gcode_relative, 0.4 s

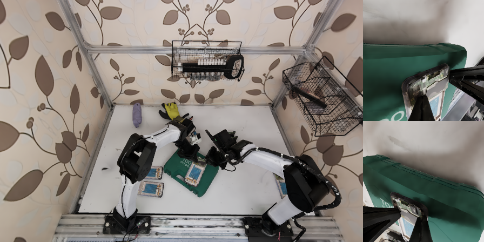R 272 -62 77, 17 47 -87, -43 -76 -49, 0. L 283 0 75, -25 -51 -82, -37 -74 57, 0. Camera -135 62 899, 63 1 -77, 1 -100 -1

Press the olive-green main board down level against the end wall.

T1 G91 G1 X3.9 Y-2.2 Z-6.0 A0.1 B-0.1 C-0.1 S0.0
T2 G91 G1 X0.1 Y-0.1 Z0.0
